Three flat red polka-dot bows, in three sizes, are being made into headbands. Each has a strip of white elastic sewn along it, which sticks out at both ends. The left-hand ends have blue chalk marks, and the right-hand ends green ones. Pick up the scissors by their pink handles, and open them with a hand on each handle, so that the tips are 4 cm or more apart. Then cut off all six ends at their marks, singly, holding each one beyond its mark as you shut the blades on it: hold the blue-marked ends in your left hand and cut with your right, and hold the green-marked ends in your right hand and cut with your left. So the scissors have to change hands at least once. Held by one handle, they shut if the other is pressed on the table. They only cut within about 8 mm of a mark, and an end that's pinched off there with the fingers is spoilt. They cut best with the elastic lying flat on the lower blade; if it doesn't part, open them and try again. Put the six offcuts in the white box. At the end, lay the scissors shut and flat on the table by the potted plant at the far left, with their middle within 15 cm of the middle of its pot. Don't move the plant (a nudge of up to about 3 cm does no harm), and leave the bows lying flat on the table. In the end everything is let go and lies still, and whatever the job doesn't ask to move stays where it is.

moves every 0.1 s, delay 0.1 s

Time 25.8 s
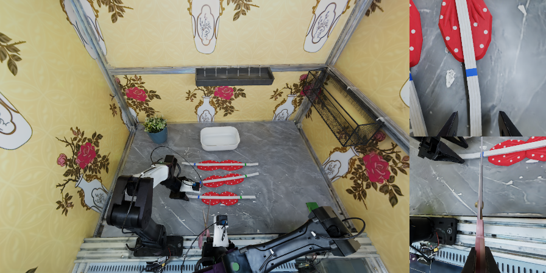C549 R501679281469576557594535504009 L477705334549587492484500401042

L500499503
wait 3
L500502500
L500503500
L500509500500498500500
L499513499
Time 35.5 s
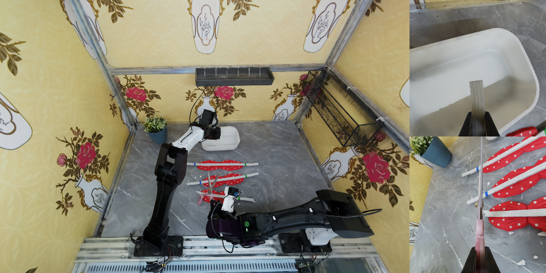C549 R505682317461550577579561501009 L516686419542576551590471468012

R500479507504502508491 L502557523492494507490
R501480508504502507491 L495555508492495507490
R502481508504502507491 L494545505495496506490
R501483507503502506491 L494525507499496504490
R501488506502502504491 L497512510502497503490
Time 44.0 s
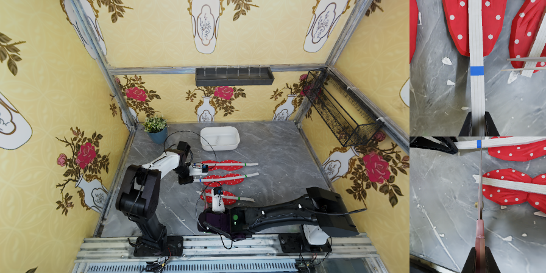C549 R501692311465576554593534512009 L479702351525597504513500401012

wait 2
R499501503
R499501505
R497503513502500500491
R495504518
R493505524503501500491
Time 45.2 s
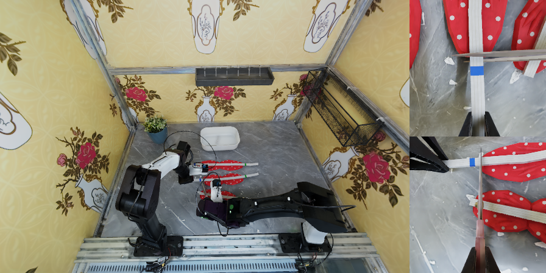C549 R500696322467575557594533510009 L479702352525597505514501401012

R490502498508501503491 L501500498
R492505497510503502491 L501500498
R494508495512504502491 L501500498
R496510494513505502491 L501500498
R497510494510504502491 L501500498
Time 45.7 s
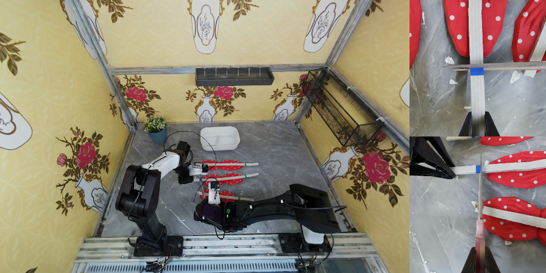C549 R497697323467568566593534512009 L479702352525597505514502401012

R498511494508503501491 L501503498
R502511496504502500491 L500503498
R504509497502502499491 L499503498
R505509497 L499503498
R505509497501501497491 L499503498
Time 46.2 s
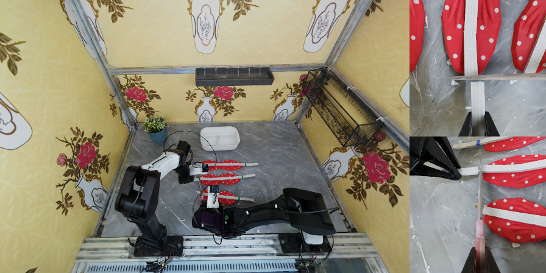C549 R495698323466562571592537512009 L480701352526596506513503401012

R505509497501501497491 L499503498
R505506496 L499503498
R503501497 L500503498
R502499498 L500503498
R502499500 L500502499
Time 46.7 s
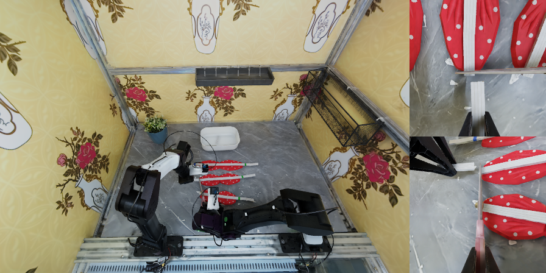C549 R496701322468562571593535512009 L479702352526597505513502401012

R502499501
hold
hold
hold
hold
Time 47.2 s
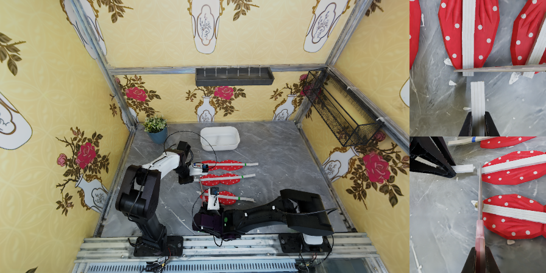C549 R496700322469562572593534512009 L479702352526597505513501401012

hold
L498498499500501493490
L496495498501502487490
R498499500 L487490498503502481490
R496499499 L480482502506501478490
R492496497 L489464512506493481490
R488493495 L501451519504486485490
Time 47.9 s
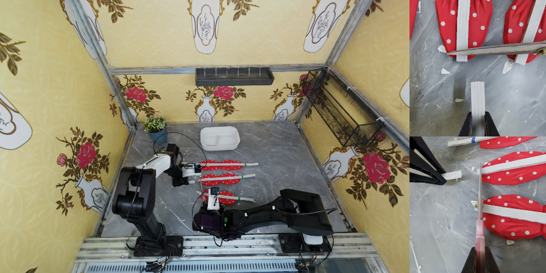C549 R497700322469562572593534512009 L473702350541591503517495402012

R491478487499500498491 L521444543504475485490
R495463481499500496491 L533440567504464484490
R494440473500500500491 L544451580502456483490
R492422469500501504491 L549464586499452482490
R489419480501503513491 L548482586496449482490
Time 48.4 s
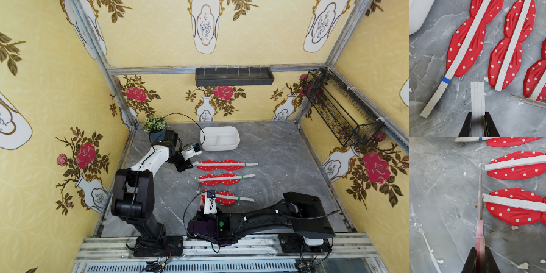C549 R494693314471564571595529513009 L483686367551583521547493412012

R488425493501504518491 L544489589495447484490
R493447525502508526491 L543488594499447486490
R491461547503509534491 L543484600504448487490
R503482568503511532491 L542484600506458490490
R513494578504511526491 L540487598506468493490
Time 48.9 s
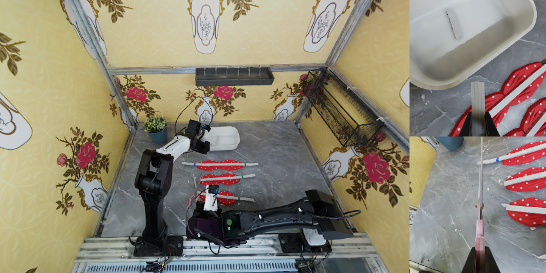C549 R492676317462556574587549508009 L504688396546580539584476451012

R508494563504507521491 L534497588505478496490
R498489544503503519491 L528508574503486500490
R486479522503498518491 L514528548498490503490
R482476508502496515491 L506541529495493505490
R484479503501496511491 L497542510493494506490
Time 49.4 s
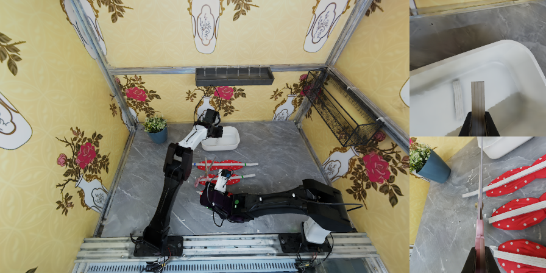C549 R500681338466548581580560498009 L519694425541577549590473467012

R487481503501496509491 L494534505495496506490
R489482502501497508491 L494515505500496504490
R489483502501497508491 L497499510504497502490
R491484501501497507491 L498490513506497501490
R494486501501498505491 L498490513506497501490
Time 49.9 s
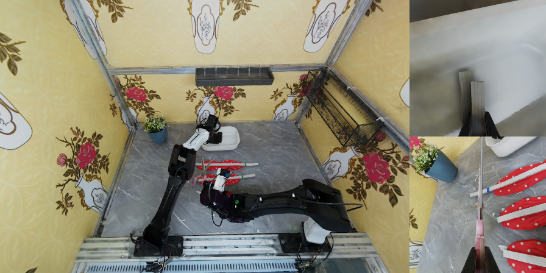C549 R497679338461546580577564500009 L518708424537584540592474471012

R497489502501499504491 L499490513506497501490
R499494502 L499490513506497501490
L499490513506497501490
L499492511505498501490
L499496507504498500490
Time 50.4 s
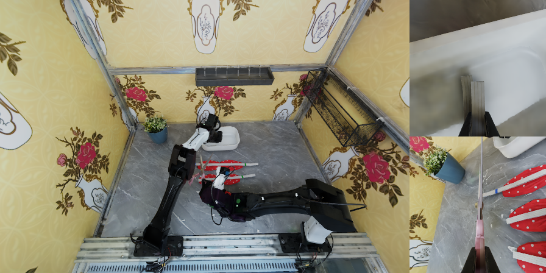C549 R495676338458543580574568502009 L518706426535583543593475472012

L500499505
L500501502
L500502499
L500503498
L500502497
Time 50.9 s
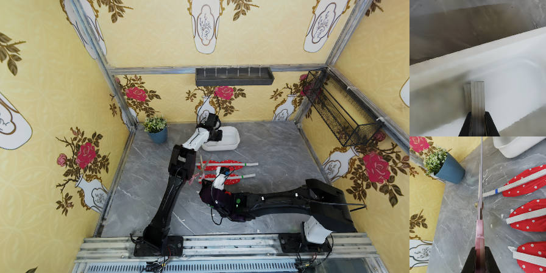C549 R495676338458543580574568502009 L518706428535582546593476472012

hold
L500498499
L501496500
L501495500
L501495500
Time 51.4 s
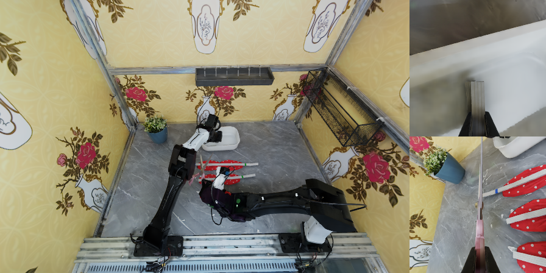C549 R495676338458543580574568502009 L517707427534582545593476473012

L501495500500501500514
L501495500500501500513
L501495500500501500511
L500496501
L500497501
hold
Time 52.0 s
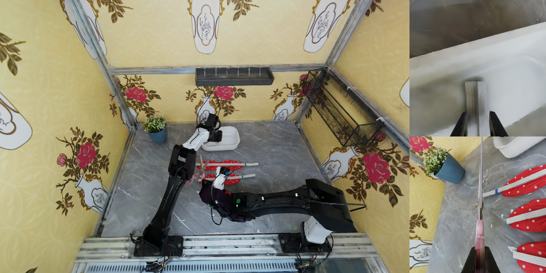C549 R495676338458543580574568502009 L517706427534582546593476473023

L500496500
L500493499
L498477496501505502500
L497463492501509504500
L484445480505526506500
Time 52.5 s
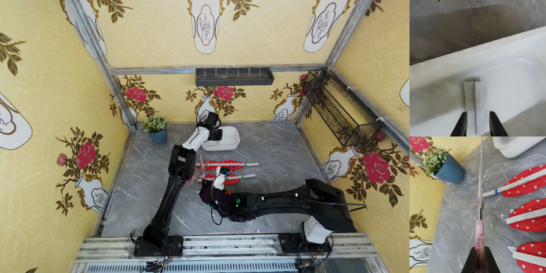C549 R496676338458543580574568502009 L517702427534582545593477471023

L472432469509542506500
R503504497498500495491 L451448450510553508500
R505507495496500490491 L434463443512558509500
R503502486491499481491 L428490435511562509537
R498495478486497475491 L435507433511565507537
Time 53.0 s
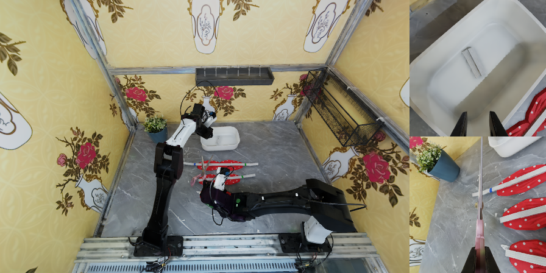C549 R497677338461548579578562501009 L501684413545583532570489429032

R483495472483496476491 L442524430509566506519
R474507465481494477491 L445530428508565505500
R486528470482495476491 L452532434505557503500
R502539478484496477491 L458532441503549502500
R514533486489498482491 L474530456502536499500
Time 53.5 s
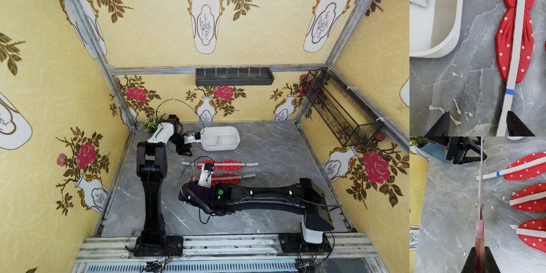C549 R486672331468566568588547496009 L475696392549587503509499400060

R512521491493499488491 L486531468501525499500
R505509494496499494491 L494530479500515498500
R501505497498500497491 L497531486499508499500
R499505497 L498529490497504499500
R499505498 L497529491496502499500
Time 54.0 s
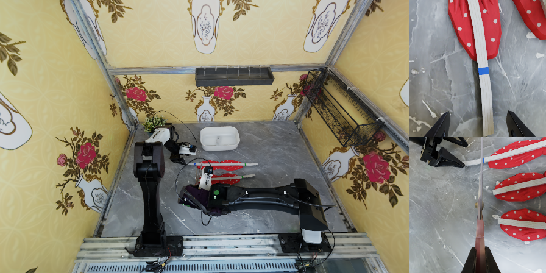C549 R489677329475574563593535495009 L471704385548587495483504402060

R499504498 L498524489495501499482
R500503499 L498519487494500499482
R500502499 L498514487494500499490
L498512488494500499500
L498512487494500499500
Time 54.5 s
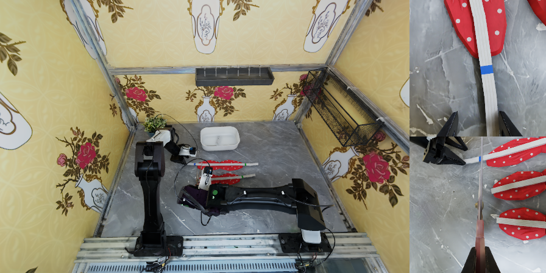C549 R489678329477575562594534494009 L471708386548588496482506402043

L498512486494500499500
L498511488494500499500
L498507492496500499500
L499502496
L500501496
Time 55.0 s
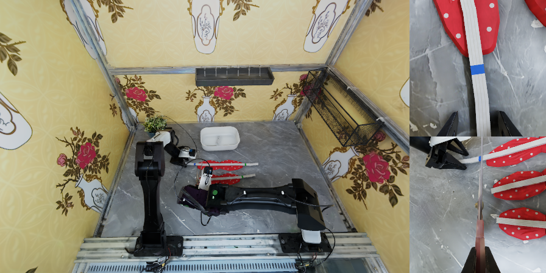C549 R489678329477575562594534494009 L470711383549587493481502402042

L501501496
L500501496
L500501496
L501501497
L501501498
L501501498
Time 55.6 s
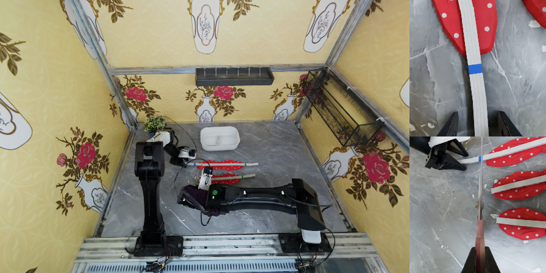C549 R489678329477575562594534494009 L470711383549587492481502402042

hold
hold
hold
R499501501 L501500499499499500460
R499503502 L500500500499497500460
R497507505 L500500501500497500480
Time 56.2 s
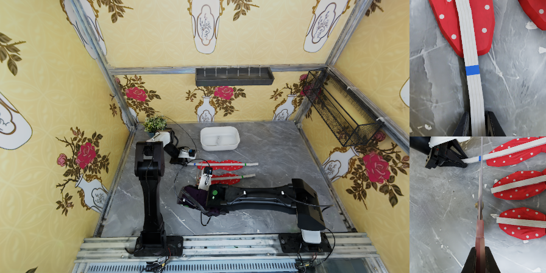C549 R489679328477575562594534494009 L470711382549586491482501402016

R496510509 L500499501500497500489
R495515513 L500499501500497501489
R495518516 L500499501500498501489
R495520518 L500498501500498503490
R496522520 L499497501501498504490
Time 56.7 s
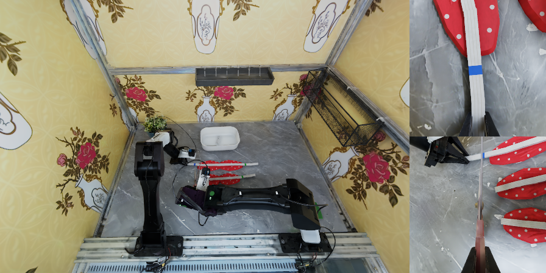C549 R486682330476575562593535494009 L470711382551586492483500401012

R497523519 L499492501502499508490
R497523518 L498487501503499513490
R499522515 L499480501503500518490
R500522513499498498491 L498473502505500521490
R502518509499498498491 L497473504505500520490
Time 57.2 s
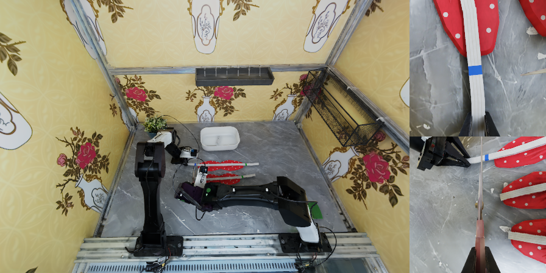C549 R483688336475574563593537494009 L471709381543590492485498401012

R504515507499498497491 L495474506506500517490
R505512505499498497491 L493480508505499512490
R506511504499499497491 L493483508505499508490
R507511504499499497491 L493484508505500506490
R507510504499499497491 L493485508505500505490
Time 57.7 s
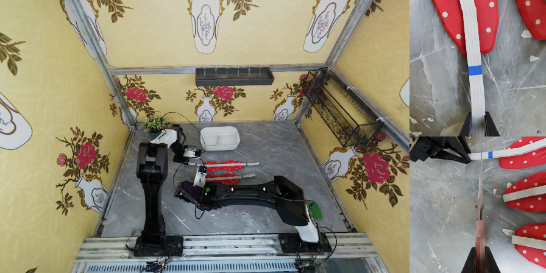C549 R482690337474574562593537495009 L472706380531595492485497401012

R507510504499499497491 L494485509505501505490
R507509503499499497491 L494485509505501505490
R505506502 L495487509505501504490
R502503500 L498489507505500502490
L501492505503500499490
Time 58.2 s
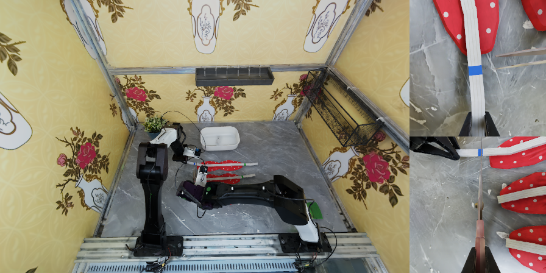C549 R484692338476575562594535495009 L470704381525597494485498401012

L503494504502500498490
L505496504502500496490
L506497503501500496490
L505497502501500497490
L506497502501501497490
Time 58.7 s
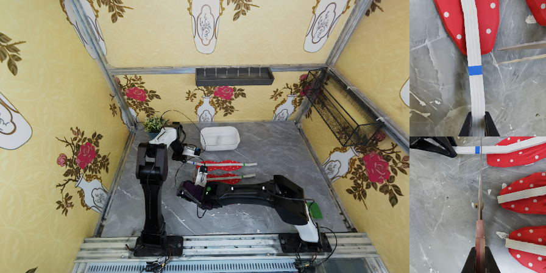C549 R484692338476575562594534495009 L469703382523597496485499401012

L505498501501500497490
L503498501
L502499501
hold
hold
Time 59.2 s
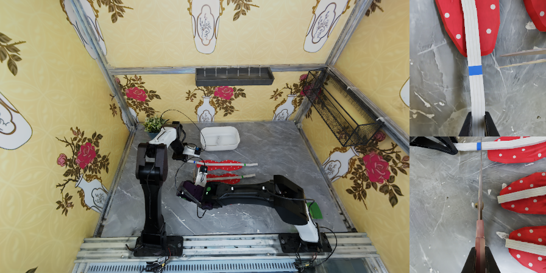C549 R484692338476575562594534495009 L470702383526597497485501401012

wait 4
L499501499
hold
hold
R500500503
R499500506
R499502513501501500491
R498503521502501500491
R497503529503501500491
R496502532504501500491
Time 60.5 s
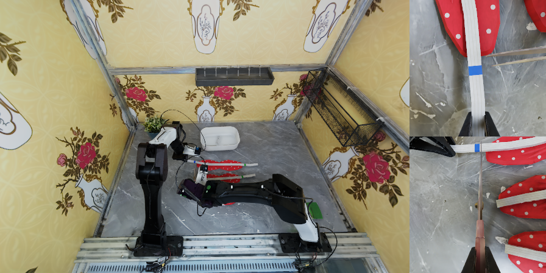C549 R485694341477575562594534494009 L470702383526596497485501401012

R493497528504500501491
R490494523504499502491
R490495513505499501491
R491497507505500501491
R491501503508501501491
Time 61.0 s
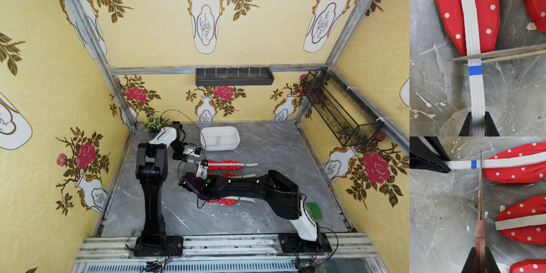C549 R485696349478574564594534493009 L470702383526597497485501401012

R492504502512503500491
R493508501514504499491
R494510498515505499491
R495510497513504499491
R496510498510504499491
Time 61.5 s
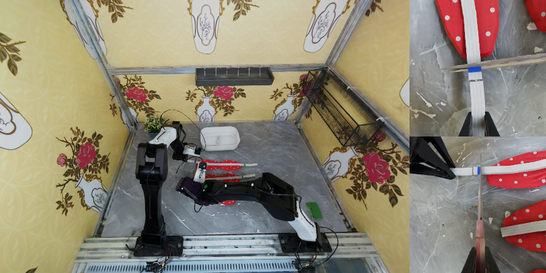C549 R483698350480565573593535494009 L470702383526597497485501401012

R499507500507504499491
R500499502506503500491
R501499502504502500491
R501499501504502500491
R501499501504502500491
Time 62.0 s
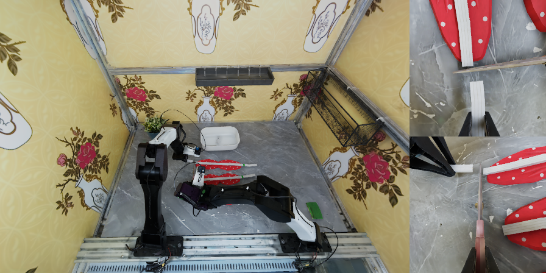C549 R482700349481561577594535495009 L470702383526597497485501401012

R501499501503502499491
R500499500503502499491
hold
hold
hold
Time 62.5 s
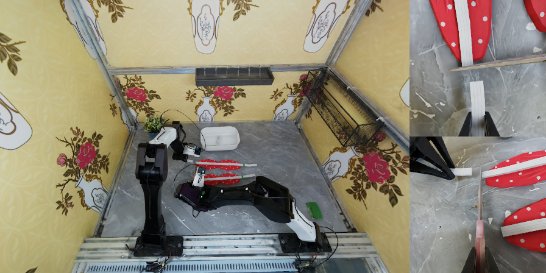C549 R482700350483559579594534494009 L470702383526597497485501401012

hold
hold
hold
hold
hold
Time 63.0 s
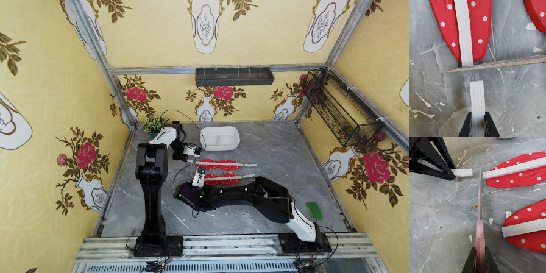C549 R482700350484558579594534494009 L470702383526597497485501401012

R498500500 L496500500499500498490
R496500501 L491499501499500495490
R492496499 L480497503498501488490
R489493498 L469495506497501482490
R493478489499499499491 L467492508498501480490
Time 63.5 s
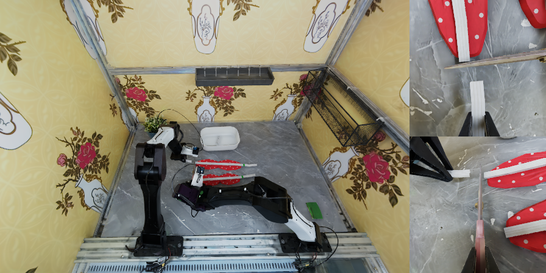C549 R481700350484559579594533494009 L467701382531595496486500401012

R499464480498499498491 L474491507498502481490
R499442471499499500491 L495477507496491484490
R497421467500500503491 L508464512494478486490
R493409475502501516491 L533453538497459482490
R492407485503502527491 L551447562502444478490
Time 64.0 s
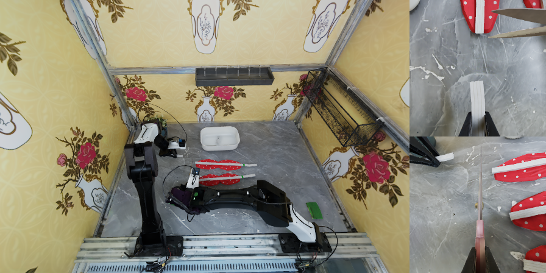C549 R477689341484562577595531496009 L457695387547588499500498400012

R509425505502503539491 L570449570502435476490
R519443518499502549491 L581451569500432473490
R537462527496500556491 L581469560494427473490
R542463536494498564491 L577485557488422475490
R545460536495497569491 L580491561491429479490
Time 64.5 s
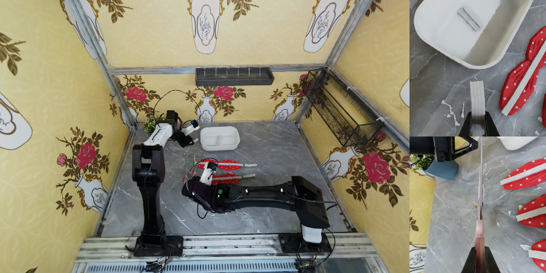C549 R488675343464554576576564490009 L482685402554580528561487422012

R542454533496496572491 L585490567497437482490
R536462526496496565491 L582499571501453487490
R534472521495496557491 L569511572502468491490
R521472512497494545491 L540529556499479497490
R510468505500493537491 L514543543496484501490
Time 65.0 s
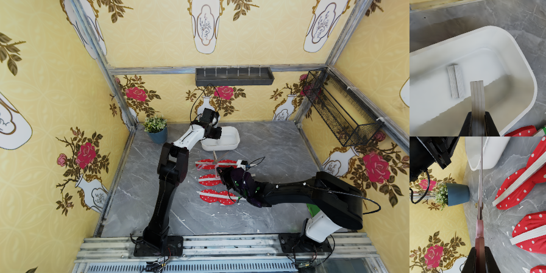C549 R514682357445537575526593473009 L519687419546576546587471461012

R496461500504493528491 L498547523494489504490
R491462496506493521491 L496546511494493504490
R492468496506494515491 L496532506497495503490
R495474496505495511491 L498516508501496502490
R497477496505496509491 L500505511504497501490
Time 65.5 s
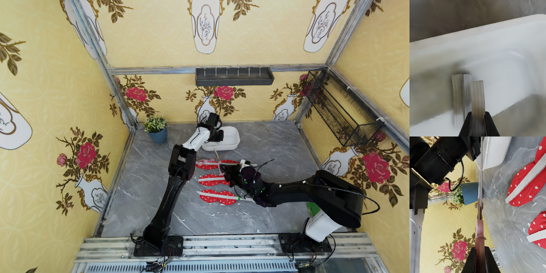C549 R516678359437527573507595471009 L520704424538583542592472473012

R497479496505496508491 L500502512505498500490
R498479497505497508491 L500502512504498500490
R498480498505498507491 L500502511504498500490
R499482500504499506491 L501502511504498500490
R499488501503500503491 L501502511505498500490
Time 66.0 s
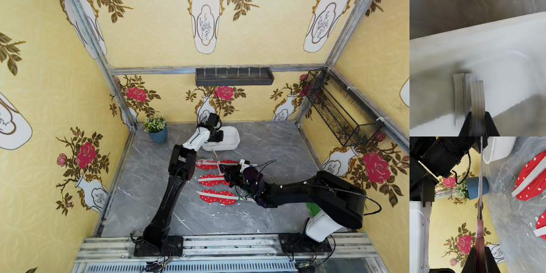C549 R515675357433521571502596474009 L520704424537583542592472474012

R500496501 L501501511505498500490
L501499509504499499490
R501503501 L501499506
R501502501 L501499504
R501503500 L501499502
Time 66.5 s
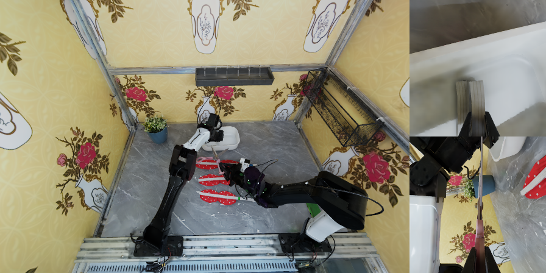C549 R515672357433518572500597476009 L520705426536581545593473474012

R500503500 L501498501
R500503500 L501498500
R501502500
R500503500
R500502500
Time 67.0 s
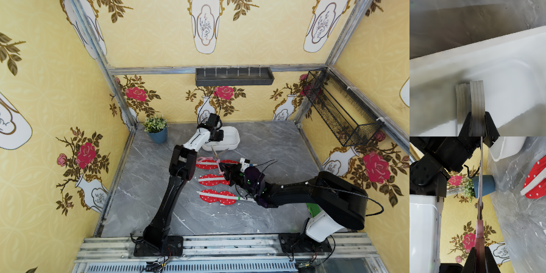C549 R515672357433518572500597476009 L520705427537581546593473474012

R500502500
R501502501
R500502500 L500500499499500500514
L500500499499500500513
L499497498499500501511
L498495497
L499479491496501498500
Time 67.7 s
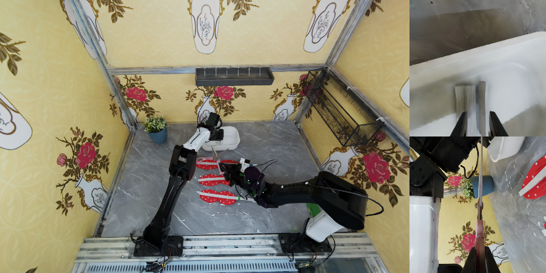C549 R515673357433519572500597475009 L520703427537581546592473474024

L501461485495503495500
L496436479488503480500
L489413474483503466500
L470400466481502454500
L456393459483501448500
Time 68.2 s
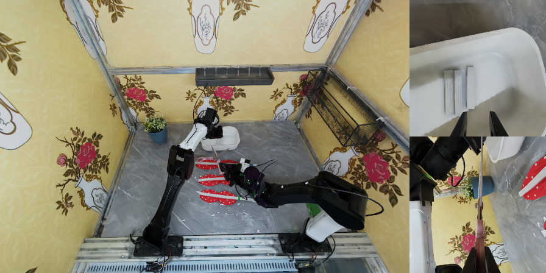C549 R515673357433519572501597475009 L519693422551579534586454478024

L449417443483502446540
L451441437485504445540
L456464438491508446538
L457472445499509447518
L471480436498508452509
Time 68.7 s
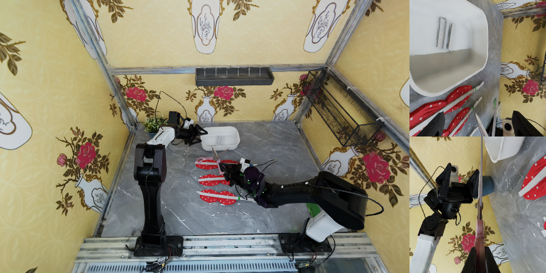C549 R515673357433519572501597475009 L494676402587543524543410504075

L483482422496508458500
L505484421491508469500
L521490417484508477500
L524488419486507484500
L528483427490507489500
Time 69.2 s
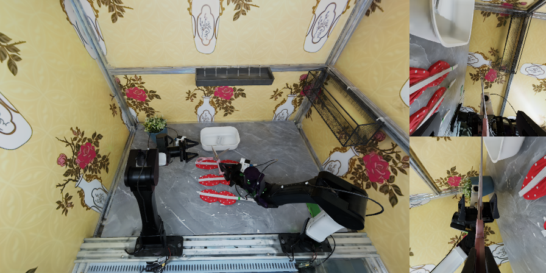C549 R515673357433519572501597475009 L489681383597511522506402521080

L522474453499506493500
L511467483508503496500
L502474493508501498464
L499484492505500499464
L499490492503501500481
